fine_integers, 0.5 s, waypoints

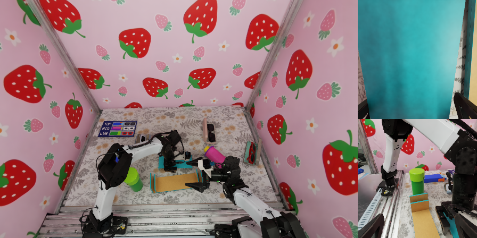R 194 -76 206, 1 100 -4, 100 -1 -5, 96. L 320 11 22, -2 -23 -97, -100 -7 4, 96. Camera -77 -64 900, 64 6 -76, 7 -100 -2
19366,-7560,20569,-12668,-12039,-11593,9569,31965,1109,2180,21667,-20028,2153,9582

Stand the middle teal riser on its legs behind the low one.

22232,-6176,19930,-15090,-11521,-10840,9620,33550,4728,10158,22713,-18670,3459,9620
